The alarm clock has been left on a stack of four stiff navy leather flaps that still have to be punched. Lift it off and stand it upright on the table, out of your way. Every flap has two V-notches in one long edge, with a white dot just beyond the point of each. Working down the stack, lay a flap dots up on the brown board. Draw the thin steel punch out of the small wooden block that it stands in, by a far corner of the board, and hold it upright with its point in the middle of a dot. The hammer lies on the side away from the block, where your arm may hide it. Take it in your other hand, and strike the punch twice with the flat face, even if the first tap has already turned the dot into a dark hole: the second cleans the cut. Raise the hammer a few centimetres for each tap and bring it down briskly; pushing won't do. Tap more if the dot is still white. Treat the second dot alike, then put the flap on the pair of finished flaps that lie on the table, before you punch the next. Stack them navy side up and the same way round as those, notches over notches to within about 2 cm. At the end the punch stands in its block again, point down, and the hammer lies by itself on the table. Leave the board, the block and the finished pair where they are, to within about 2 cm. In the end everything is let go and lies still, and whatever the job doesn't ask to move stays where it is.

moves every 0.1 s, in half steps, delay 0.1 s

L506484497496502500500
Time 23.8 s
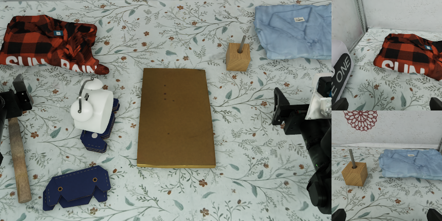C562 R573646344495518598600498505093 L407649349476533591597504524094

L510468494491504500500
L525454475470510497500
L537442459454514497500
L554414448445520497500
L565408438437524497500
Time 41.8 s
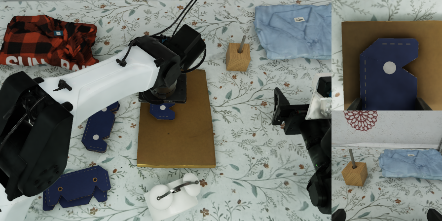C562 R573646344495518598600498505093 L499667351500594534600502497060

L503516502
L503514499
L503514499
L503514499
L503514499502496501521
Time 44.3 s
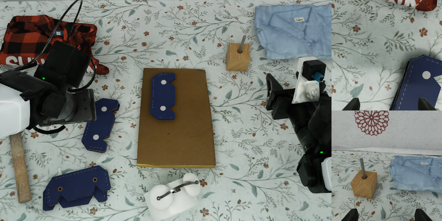C562 R564645355486515598599498515060 L446657333490590543599503516066

R413488603510474506490 L357464485538484505493
R433500600507484504494 L365468487537484504491
R447508599505490503500 L374472487537484504495
R459524585501494503500 L421494502527492501500
R466536573 L464516512518502501500
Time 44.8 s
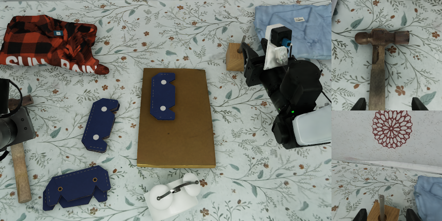C562 R551645377474508596596499527045 L415659324477583551593503537053

R477544545 L500522525514510499500
R484546525 L509524525514510499500
R489546508 L510522524514508499500
R490538501497498501500 L509524521512508500500
R488518500 L507516520510508499500
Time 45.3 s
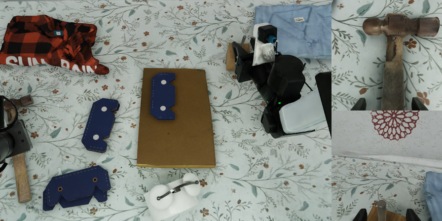C562 R548655384473512595596500528045 L412670323477583550593504537053

R489500503 L508508518510506499500
R489494503 L507492520512506500500
R489496503 L507490513507506499500
R490498501 L507490508505506498500
R490498501 L506490506503506499500
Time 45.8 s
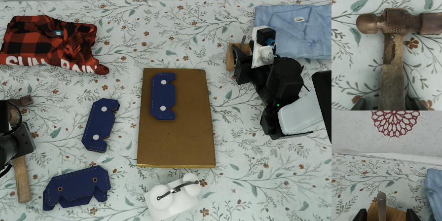C562 R548656383473512595596500528045 L412673324477582552593503537053

R492500502 L508490507503506499500
R494500503 L508490507503506499500
R496498503 L506490506503506499500
R499496502 L506492506504504497500
L504492505
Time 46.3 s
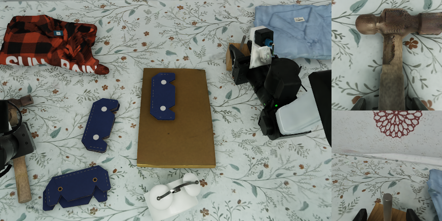C562 R547656384472511595596500528045 L412673324477582552593503536053

L504492505
L501492503
L498492503
L499494502
hold
